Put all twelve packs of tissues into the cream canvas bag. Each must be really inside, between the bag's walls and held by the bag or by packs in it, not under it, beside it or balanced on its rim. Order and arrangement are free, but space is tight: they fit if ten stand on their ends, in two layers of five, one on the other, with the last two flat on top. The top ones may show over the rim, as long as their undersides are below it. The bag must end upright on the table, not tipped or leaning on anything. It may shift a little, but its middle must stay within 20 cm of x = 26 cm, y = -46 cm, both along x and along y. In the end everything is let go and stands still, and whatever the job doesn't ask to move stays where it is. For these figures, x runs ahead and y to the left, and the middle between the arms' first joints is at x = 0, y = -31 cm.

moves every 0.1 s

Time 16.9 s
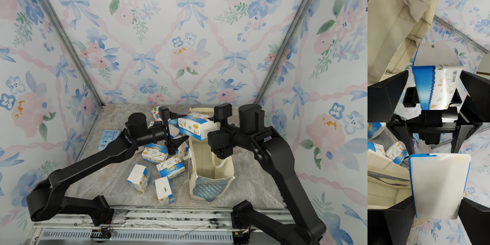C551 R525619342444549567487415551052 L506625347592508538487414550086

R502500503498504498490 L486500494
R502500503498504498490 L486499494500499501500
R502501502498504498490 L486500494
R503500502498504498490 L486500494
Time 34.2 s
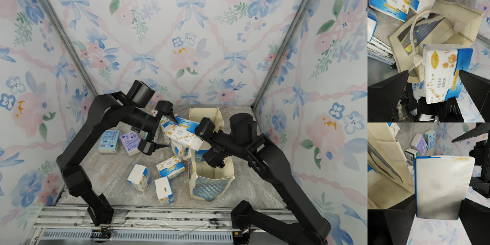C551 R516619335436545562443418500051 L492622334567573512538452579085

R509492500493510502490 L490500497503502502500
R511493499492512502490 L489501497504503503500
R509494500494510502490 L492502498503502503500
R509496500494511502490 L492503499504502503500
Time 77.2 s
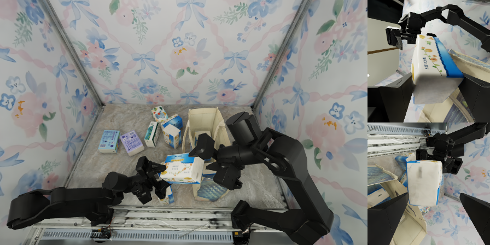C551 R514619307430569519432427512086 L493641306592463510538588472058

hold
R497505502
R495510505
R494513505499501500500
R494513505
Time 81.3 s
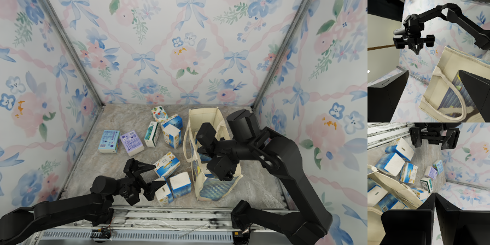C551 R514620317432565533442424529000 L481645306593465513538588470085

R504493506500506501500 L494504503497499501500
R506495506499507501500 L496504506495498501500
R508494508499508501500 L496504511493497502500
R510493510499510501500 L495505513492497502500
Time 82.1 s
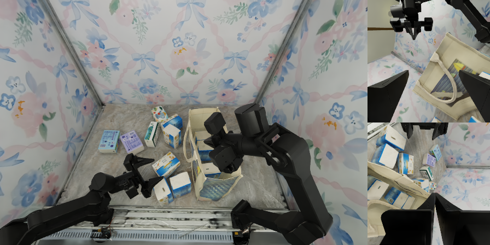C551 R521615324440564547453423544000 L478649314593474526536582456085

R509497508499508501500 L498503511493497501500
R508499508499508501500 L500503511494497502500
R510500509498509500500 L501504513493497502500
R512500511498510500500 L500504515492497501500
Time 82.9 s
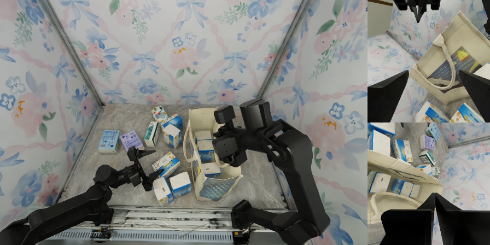C551 R529615331453567558467426558000 L478653325591485539537573443085

R510506510497509499500 L501504515492496501500
R509508509497509499500 L501504514492497501500
R508511508497508499500 L502503513493497501500
R506513507496507499500 L502505512493497501500
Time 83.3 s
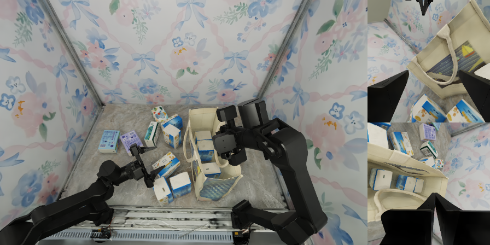C551 R533619334461570560473429565000 L478654330589490544539568437085

R507512508496507498500 L501504512494497501500
R507512507497507499500 L501504512494497501500
R505513506497506499500 L501503511494498501500
R503514505496506498500 L502503510495498500500
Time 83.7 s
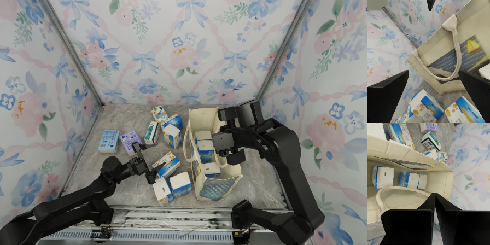C551 R535623337468573560478433571000 L479656335587495549540563434085

R502514504496505498500 L501503510495497500500
R503515505496505498500 L501503510495497500500
R503516505496505498500 L502503510495498500500
R502515505496505499500 L502503510495498501500
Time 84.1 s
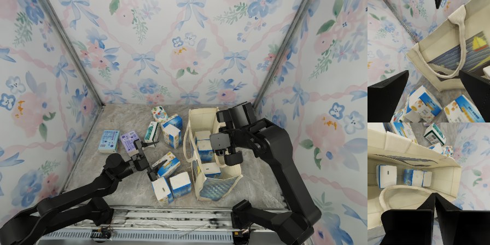C551 R536629338474577558482437576000 L479657338586499552542558431085

R502510503497503499500 L501502506497498501500
R501510502497503499500 L501502506497498500500
R501513502497503498500 L501503508496498500500
R500516502496503498500 L501502509495498500500
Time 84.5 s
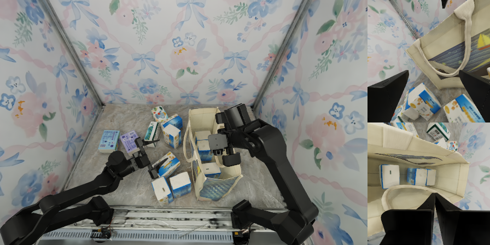C551 R537634339478580556484441579000 L480658341584502554544555429085

R500515503496503498500 L501502508496498500500
R501515503496503499500 L501503508496498500500
R501516503496503498500 L502504509496498501500
R501516503495503498500 L502503509495498501500
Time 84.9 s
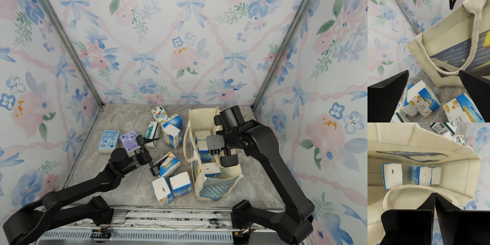C551 R537640340482584552486446583000 L480659344583506556546551427085

R500510501497502499500 L501502506497499500500
R500510500497502499500 L501502506497498500500
R500512500496502498500 L501503508496498500500
R501515501495503498500 L502503509495498500500
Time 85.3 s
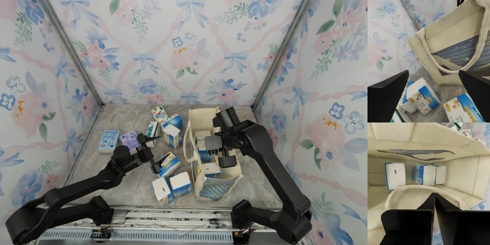C551 R537644340484586549488449585000 L481660347581509558547548426085

R501516501495502498500 L501503511495497500500
R500517500495502498500 L502503510495498500500
R500515500495502498500 L501504510496498500500
R500512500496502498500 L501502507497498500500
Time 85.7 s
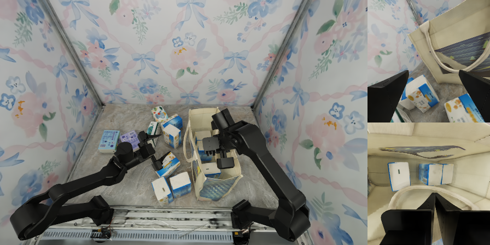C551 R537650340489590543489456589000 L481662351579513560550543425085

R501511499495501498500 L501503508496497500500
R501514497493501498500 L502504510495497500500
R501516496492501498500 L503505512494497500500
R501516497492501497500 L502504513494497500500
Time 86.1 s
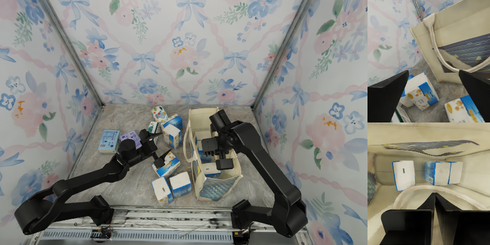C551 R538655339492593535490464593000 L482663355577517562553538424085

R501514497493501498500 L502504512494497500500
R502515497491501498500 L502504512494497500500
R502515497490500498500 L502504512494497500500
R502516497489500497500 L502505513494496500500
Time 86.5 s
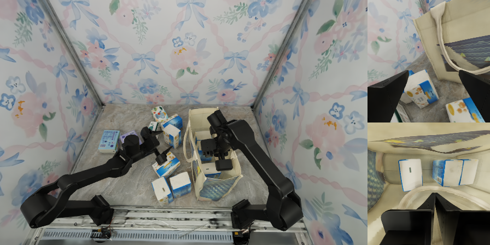C551 R539661338495597525491475596000 L483665359574522563556532424085

R501512498491500498500 L502504511495497500500
R500512502493500498500 L502504511496497500500
R499512506495500499500 L502503511495497500500
R499513508495500499500 L502504511495497500500
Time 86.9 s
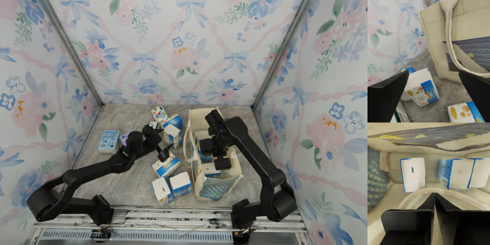C551 R539666339497599514490486599000 L484667364571527565560527424085

R499513508494500499500 L502504511495496500500
R499513507494500499500 L502505511495497500500
R499512507494500499500 L502504512495497500500
R499508505496499499500 L501502507497498500500
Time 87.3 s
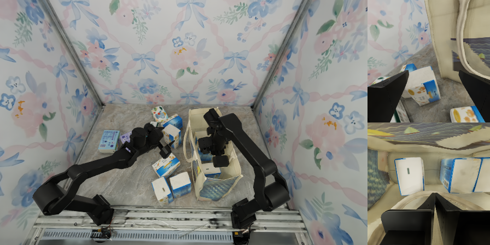C551 R538671342498600506491493599000 L484668368568531567563522425085

R499507506497499499500 L501502507497498500500
R498509508496499500500 L501505509496497500500
R498511510494500499500 L502504511495497499500
R498511510494500499500 L502504512495496499500
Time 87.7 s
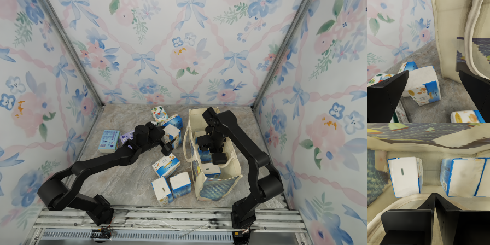C551 R538675345499600499490500600000 L485670372566534567566518427085

R499511510495500499500 L502504512495496500500
R499511510495499499500 L502505511495497500500
R499507506497499500500 L502503507497498500500
R499505496496499500500 L501503508496498500500
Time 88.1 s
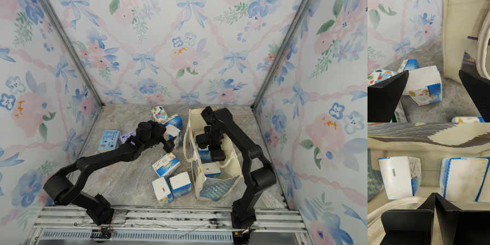C551 R538678348500600494489506599000 L486671375563538568569513429085

R500505489495500501500 L502504511495497500500
R501505485495500501500 L502505513494496499500
R501505485495500501500 L503506513494495499500
R501505488496500501500 L502504511495496500500
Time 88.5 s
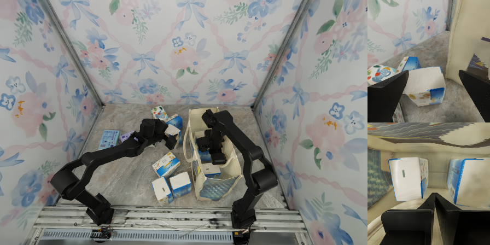C551 R538680343499599488490512599000 L486673380560542568572508431085

R501505489 L501503509497497500500
R501506490 L501503507497498500500
R501506490 L501503506497498500500
R501505491499499500500 L501502505
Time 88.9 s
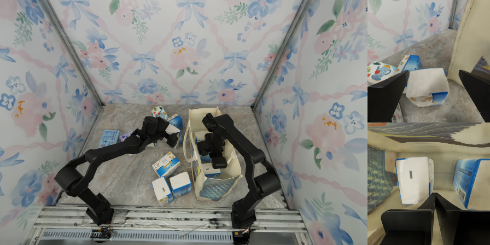C551 R538682339498599486489514598000 L487674383557546568575505434085

R501504492 L501502505498499499500
R501504493 L501502505498498499500
R501504494 L501501504
R500504494 L500501504498499500500
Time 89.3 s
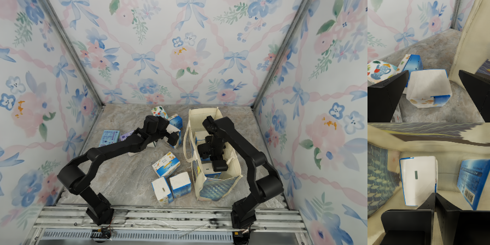C551 R539683336498599486489514598000 L487675384556547568576503435085

R500503495 L501502503
R501503495 L501501503499499500500
R501503495 L501502503499499500500
R500503495 L500501503
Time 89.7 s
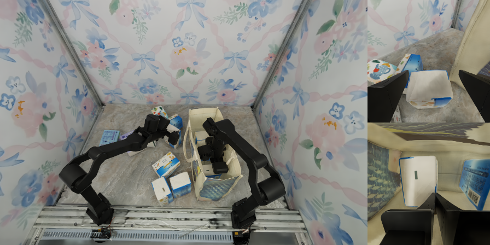C551 R539684334498599486489514598000 L488675386556548568577502436085

R500503495499500499500 L500501503498499500500
R501503496 L500501503
R501503495 L501501503499499500500
R501503495 L500502503
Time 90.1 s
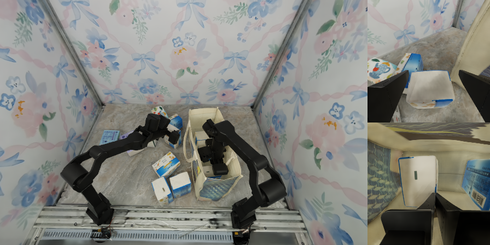C551 R539685333499599485489514598000 L488676387555549568577501437085

R501504495 L500501503499499500500
R501504495 L501501502
R501504495 L501501503499499500500
R501503496 L500502502
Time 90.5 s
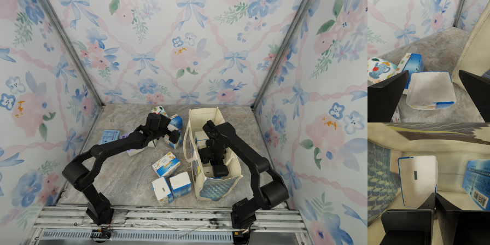C551 R539685332498599487489512599000 L488676387554550568578500438085

R501503497
R501503497
R500502498
R500503498
R500503498
R501502498
R501502498
R501503498
R501503498
R500503498
R501499498 L500506500
R501495498 L498512501
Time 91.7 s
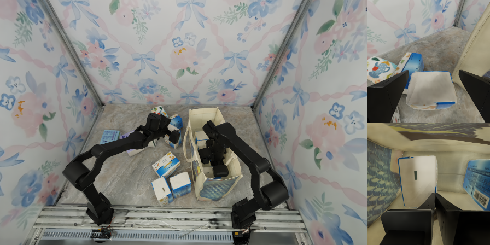C551 R539685332498599486489513598000 L488678388554550568578500438085

R501493499 L498515501
R501492501 L498515502
R501491501 L498514502
R501492501 L498513501
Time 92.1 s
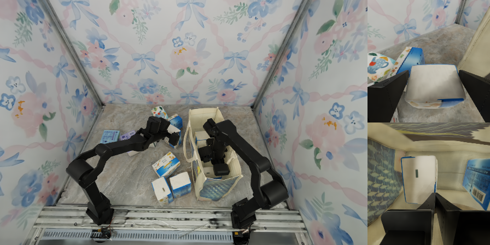C551 R539682332499599485489514598000 L487683388554550568579500438085

R500490503 L499514500
R499488505501500501500 L500515500
R499486506 L500518500
R500488504501500501500 L500516499
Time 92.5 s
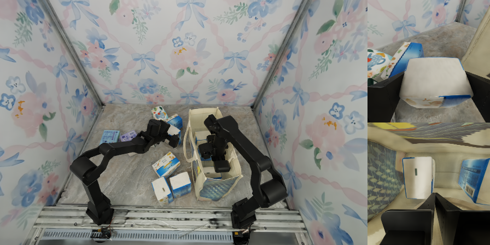C551 R539677334498599487489513599000 L487688388554549568578500438085

R500493502501500501540 L500508499499500500460
R500499500500500500540 L500504499499500500460
R500500500500499500540 L500502500499501500460
R500500500500499500540 L499502500499500501460
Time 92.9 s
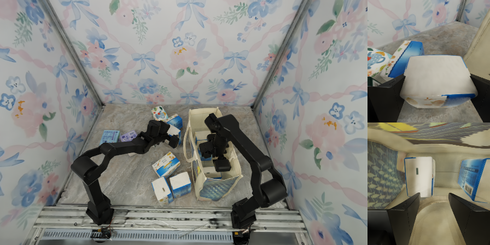C551 R540676334497599486489513599047 L487689389554549568579500438072

R500500500500500500538 L500501499500500501460
R500500500500500500526 L500503499500500500460
R500500500500500500505 L500502500
hold
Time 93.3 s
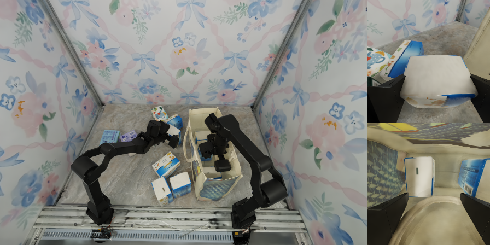C551 R540676334497599486489513598086 L487690389554549568578500438072

hold
hold
R499493501504499503500 L499492500
R498486503507499506500 L500483499
R497481503508499507500 L500473498500500499490
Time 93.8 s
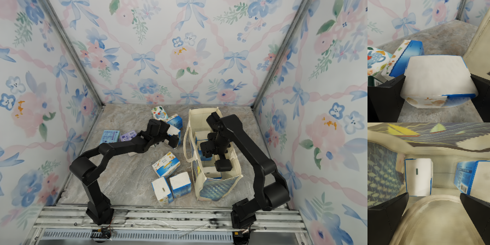C551 R539672334493599492488507599086 L486687388553551567578500438071

R497479503509499507500 L499467497500500497490
R496478502509500507500 L497462491498499489490
R495478501509500508500 L495462485496499482490
R495478501509501508500 L493466482495498480490
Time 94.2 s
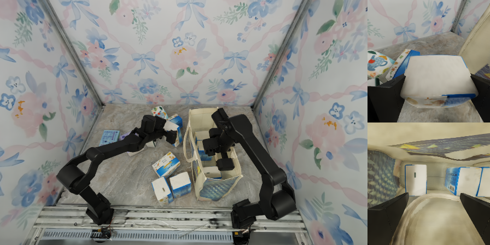C551 R537664335483598504488493599086 L485674384560545566578484440071

R495478501509501508500 L493470482496499480490
R495479500508502508500 L493474482496499480490
R495479500508502509500 L494476482496500481490
R496479499508503509500 L494478483495500481490
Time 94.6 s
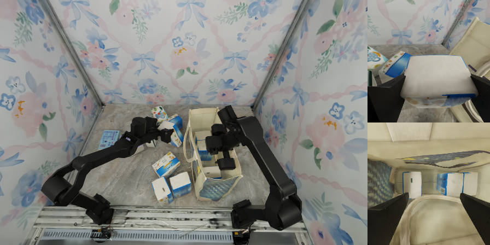C551 R536656335473595515491482598086 L483666378567535565574463444071

R495479499508503509500 L494479483495500481490
R495479499508504508500 L494479482495500481490
R495479499507504509500 L493479482495500482490
R496479498507504509500 L494479482495501482490
